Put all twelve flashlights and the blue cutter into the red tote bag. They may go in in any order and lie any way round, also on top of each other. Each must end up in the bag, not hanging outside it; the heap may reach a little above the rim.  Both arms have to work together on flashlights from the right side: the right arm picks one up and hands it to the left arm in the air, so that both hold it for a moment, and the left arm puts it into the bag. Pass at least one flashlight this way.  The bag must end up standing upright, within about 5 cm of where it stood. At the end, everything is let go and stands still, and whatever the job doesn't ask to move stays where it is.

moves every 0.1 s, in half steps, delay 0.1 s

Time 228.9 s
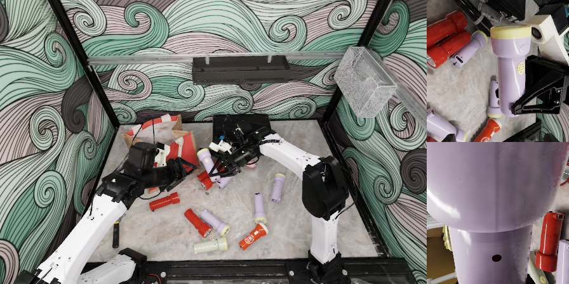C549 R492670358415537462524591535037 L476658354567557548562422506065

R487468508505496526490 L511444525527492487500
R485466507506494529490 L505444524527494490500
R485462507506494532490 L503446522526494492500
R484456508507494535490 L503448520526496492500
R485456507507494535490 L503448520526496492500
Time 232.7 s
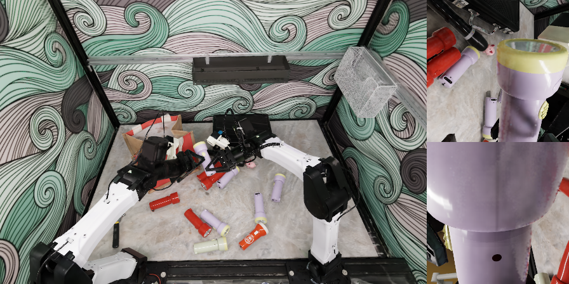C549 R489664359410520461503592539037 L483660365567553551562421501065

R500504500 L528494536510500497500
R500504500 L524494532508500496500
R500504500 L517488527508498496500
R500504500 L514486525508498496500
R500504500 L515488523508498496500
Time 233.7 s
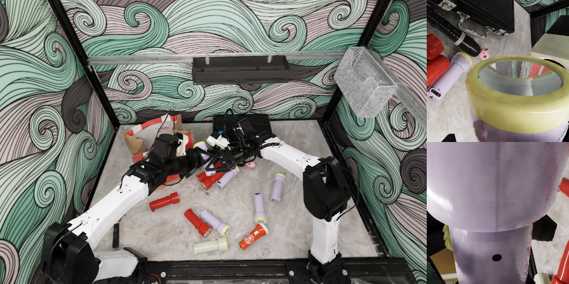C549 R489664359410520461503592538037 L489663370568552551562421499065

L507488515505496496500
L507486515505496496500
L505486514504496495500
L505488514504496495500
L505488511
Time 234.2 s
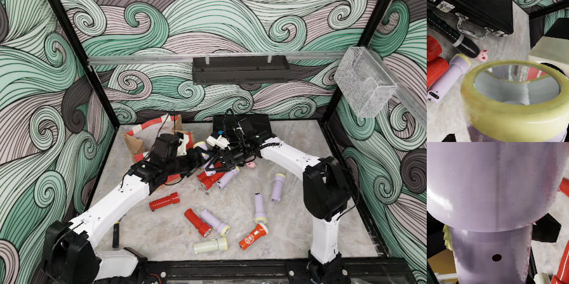C549 R489664359410520461503592538037 L489662370569551552561421498065

L504492508
L502496504
hold
hold
hold
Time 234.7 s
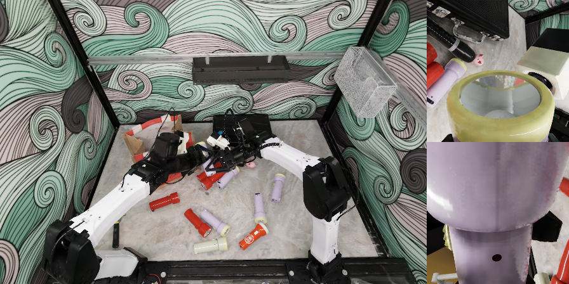C549 R489664359410520461503592538037 L490661371569549553560420498065

hold
L500502500499500502460
L500502500499500502460
L500502500499500502471
L498500499499502502483
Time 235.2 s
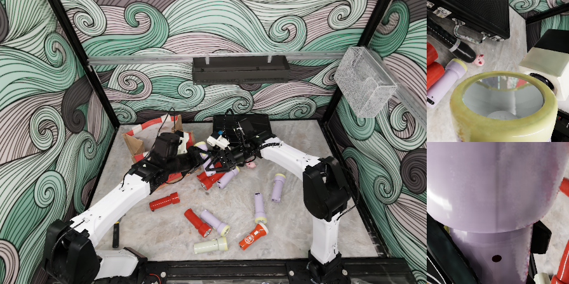C549 R489664359410520461503592538037 L490661372569550553560420498035

L500500497499502502483
L500500497499502502483
hold
hold
R500502500500500500522
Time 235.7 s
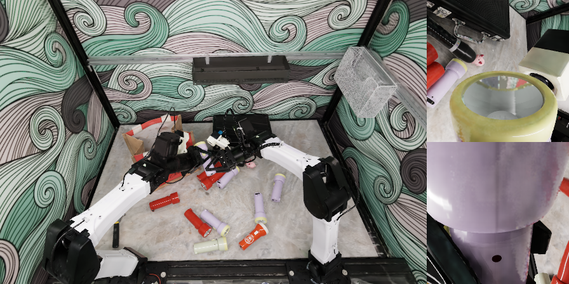C549 R489664359410519461503592538039 L490661372568550553560420498035

R500502500500500500522
R502502501500500500518
hold
L500496503
L500496503
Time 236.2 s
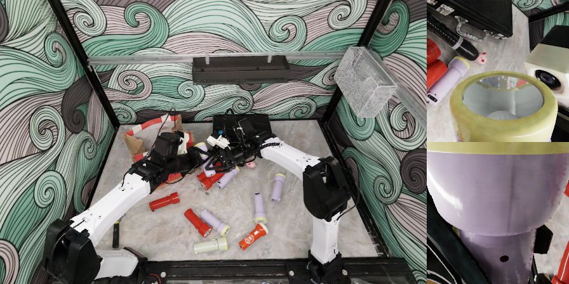C549 R489664359410519461503592538058 L489662371568552552561421499035

R523496509 L480492490
R547492520 L458488476
R572492523498502489500 L435478470497496508490
R590492519497502480500 L422472468490492517490
R589496501493500475500 L429478468485492524490
R579510484489500465513 L433478480480488530490
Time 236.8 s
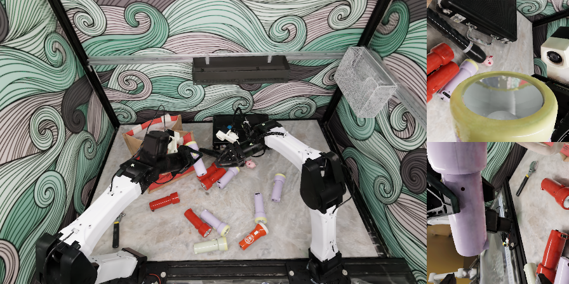C549 R500664367410525464510591541058 L480656370563555555565424502035

R573522472486502455513 L432488485477484538490
R565528468488506449507 L434496496472480544490
R561526471490508446500 L434510502470476548490
R560522472493512445500 L434520506468474551490
R560518469495514446500 L432520505468472551490
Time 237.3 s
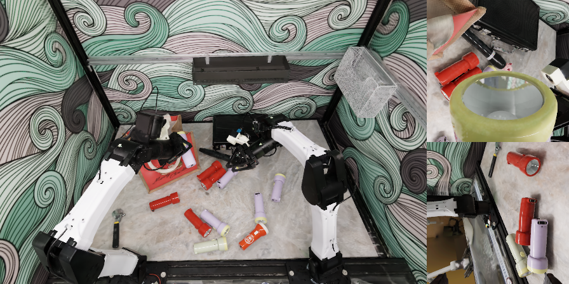C549 R511672364419548465536587535071 L471647372544571555578440515035

R558520468496518445500 L434516506471472550490
R557524470497520446500 L434514506472470552490
R555528473500522446500 L436514506474470553490
R552530476502524447500 L436514506475468554490
R550530479505524446500 L434516506478466553490
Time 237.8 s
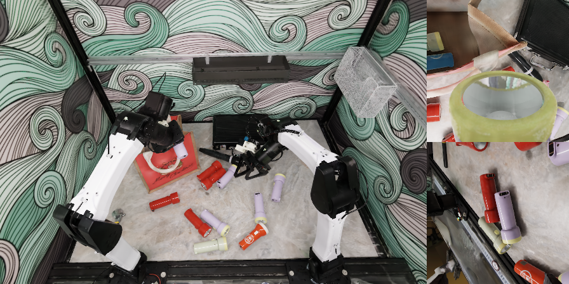C549 R521679359436570470565571528071 L463645379515585551588465532035

R547530477506526448500 L431514506478464553490
R544530478509526447500 L441516496482472541490
R545530479511528448500 L453516486486478529490
R545528483514530451500 L465518474486486519490
R545530486514532451500 L474512478491490513490
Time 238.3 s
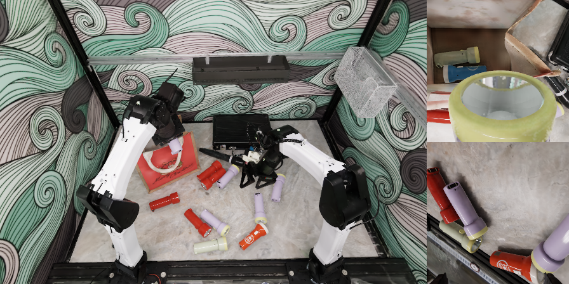C549 R528688354458588478586546520071 L457645382492588546588484545035

R545528486517534450500 L481510486493492510490
R543524489517532453500 L482514487493492510490
R534512495516526465500 L485512489494494508490
R532506501517526470500 L490512493494496505490
R530504500516524472500 L495510496495498504490
